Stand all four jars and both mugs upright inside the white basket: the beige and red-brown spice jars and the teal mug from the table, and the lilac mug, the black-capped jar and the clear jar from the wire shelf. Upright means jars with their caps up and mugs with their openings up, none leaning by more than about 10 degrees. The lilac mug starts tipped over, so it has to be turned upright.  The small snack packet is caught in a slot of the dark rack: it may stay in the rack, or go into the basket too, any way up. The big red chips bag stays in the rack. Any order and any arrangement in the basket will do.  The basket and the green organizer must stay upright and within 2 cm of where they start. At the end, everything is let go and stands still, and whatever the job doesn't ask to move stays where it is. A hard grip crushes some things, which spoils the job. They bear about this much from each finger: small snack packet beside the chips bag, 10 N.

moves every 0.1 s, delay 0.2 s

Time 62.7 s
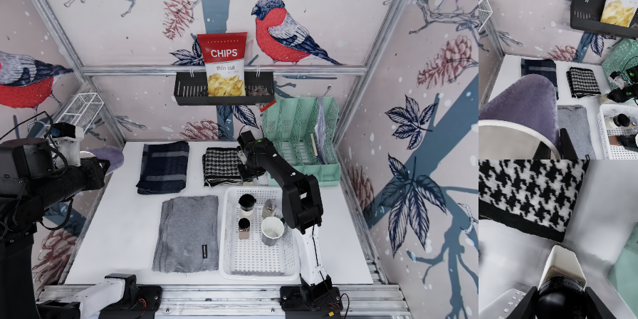C551 R506700393490597520590501543042 L415612341511554583598481499007

R502451502504500502494 L513511500502488500500
R503441504506500502504 L509510501503487500500
R505442503506500502500 L507507500503487500500
R511443498505500502500 L508506499503489500500
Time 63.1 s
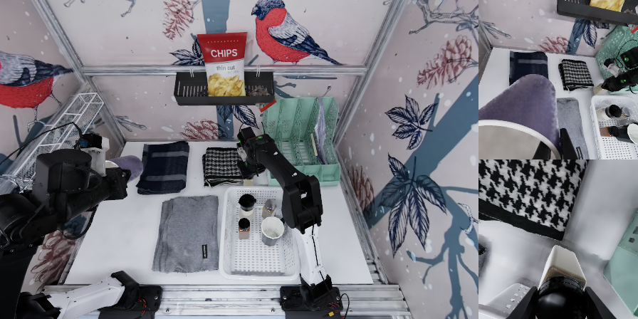C551 R505691394489597522590501543042 L426618339513557582598482497007

R516446494504500502500 L510508499503490500500
R519449492504500501500 L510512499501491502500
R524448489505499501500 L513514498500492502500
R526446487507498502500 L514514497500493503500
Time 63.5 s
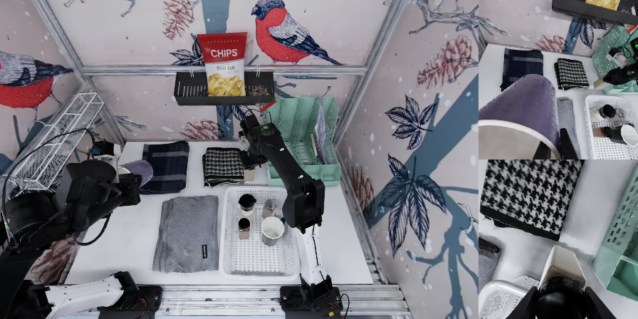C551 R509677395488596526591501541042 L434621336514555582597478498007

R526447485507498502500 L512515497500494504500
R529443482509498503500 L515518496499494505500
R530440479511497504500 L518519495499495505500
R532446473510497504500 L523521493499496505500
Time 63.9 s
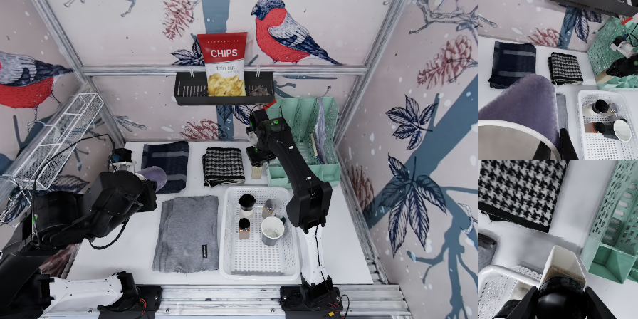C551 R516672393489596526592500540042 L442625335516557581597477498007

R533454468508497503500 L524523493499496506500
R531468464504496501500 L524522492499497506500
R527478463502496500500 L524520492499497506500
R524487461500496500500 L524520492499498507500
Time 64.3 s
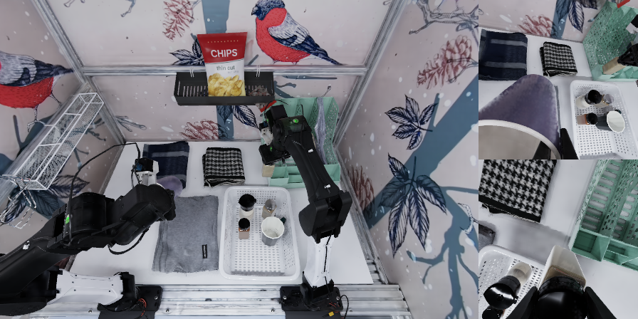C551 R527663386488595530592499539042 L454632331518561577597477496007

R522491459499496500500 L525520491499498507500
R520490458500496500500 L526520491498499508500
R519488459501496500500 L527518490498500507500
R519486458503496501500 L527516489497501506500
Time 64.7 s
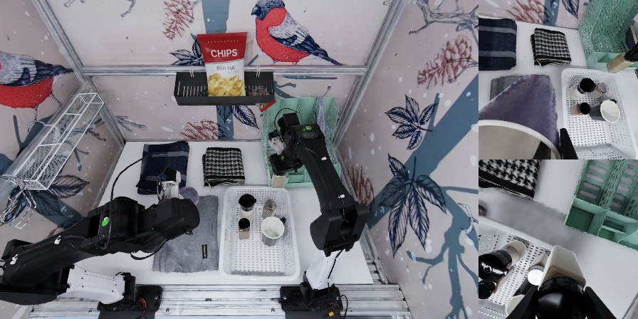C551 R535666374491597522592500540042 L465640327518566573598479494007

R519486458504496501500 L528515487496502505500
R516485461505497502500 L529515487496502505500
R512484467506497502500 L531516486495503506500
R506484479506497502500 L532517486495504506500
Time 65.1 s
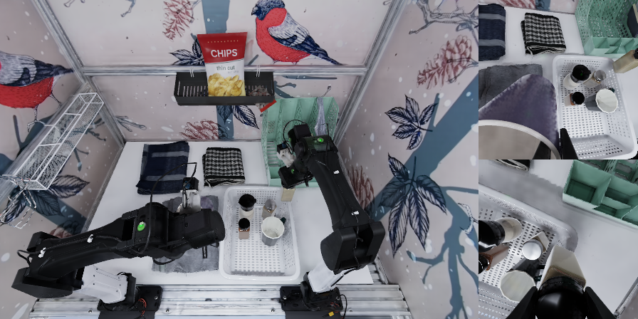C551 R542667360492598520592500540042 L478647323519572567598482492007

R502486489505497502500 L531518485494504507500
R499487495504497502500 L530519485494504507500
R499488495504497502500 L531520485493505507500
R499488496504497502500 L529522485493505508500
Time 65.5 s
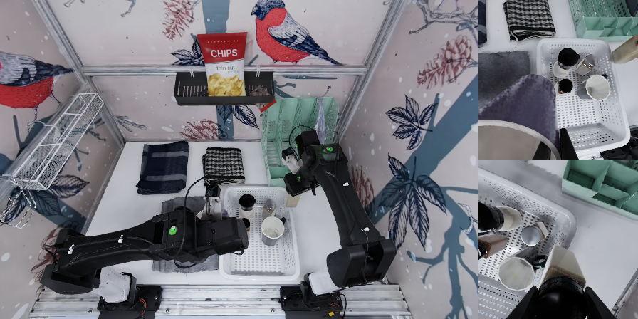C551 R544666357491597521591499541042 L489652319520577560598484488007

R499488495504498502500 L528523485492506509500
R499489496504498502500 L528526485492507509500
R500490496503499501500 L526528485491508511500
R500493498 L523532485491509512500
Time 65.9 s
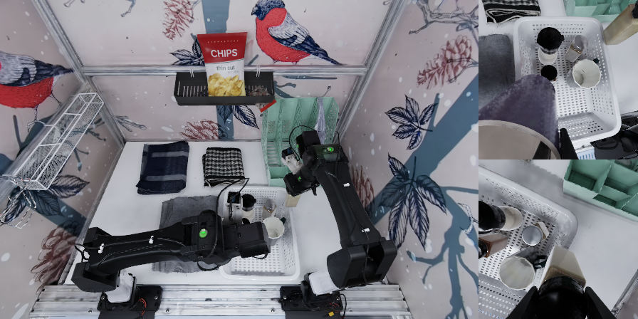C551 R543664357490597522591500542043 L501659315521584551598485485007

R500497499 L521534486490510513500
R500498501 L515539488489511514500
R500499502 L512541491487512515500
R500499502 L505544495486513516500
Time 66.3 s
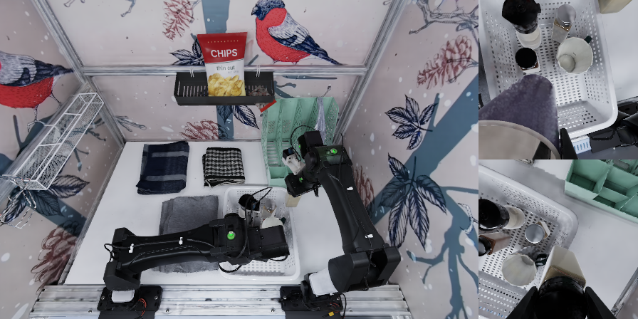C551 R543663355489597523590500543043 L511669311520590538597488478007

L499546501486513516500
L494546502486514516500
L492544501487513515500
L490539498489512514500
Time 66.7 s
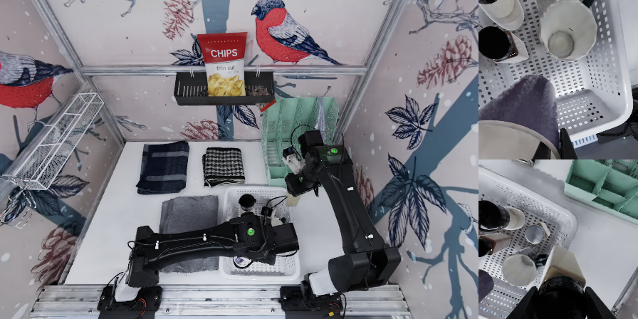C551 R543662356489596524590499543043 L514682311515597522595493468007

L489536497491510514500
L489532497493508513500
L488529498495507512500
L487526499496505511500
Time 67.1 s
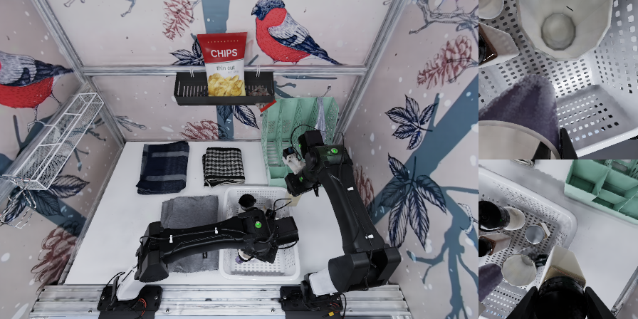C551 R543662356489596524590499543043 L515690311510599510592495460007

L486523500497504511500
L487519500498503510500
L487519500498502510500
L486520499499502510500
